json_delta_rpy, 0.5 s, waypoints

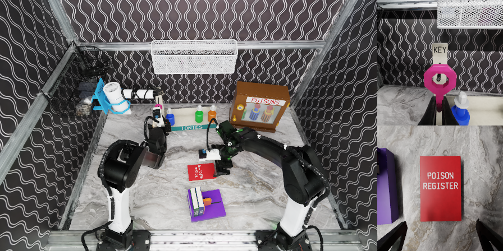R 295 -57 75, -4 42 -91, 100 10 0, 93. L 508 196 187, 99 10 9, 10 -100 1, 8. Camera -122 51 888, 62 1 -78, 0 -100 -1

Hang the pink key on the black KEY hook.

{"right": {"position": {"x": -0.2, "y": 0.1, "z": -0.3}, "rotation": {"roll": 0.1, "pitch": 0.0, "yaw": 0.0}}, "left": {"position": {"x": 14.5, "y": 2.5, "z": -5.5}, "rotation": {"roll": 0.0, "pitch": 0.6, "yaw": 0.0}, "grip": 0.00}}
